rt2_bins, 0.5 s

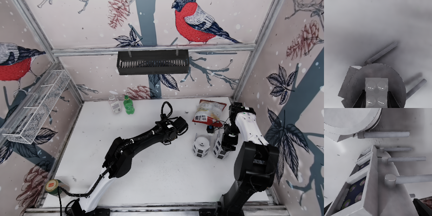R 318 -377 125, -1 0 -100, 94 -35 -1, 94. L 412 -56 61, 54 15 -83, 25 -97 -1, 27. Camera -97 -62 895, 65 2 -76, 0 -100 -3

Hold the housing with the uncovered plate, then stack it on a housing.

0 127 128 159 128 130 128 1 127 130 159 117 119 120 194
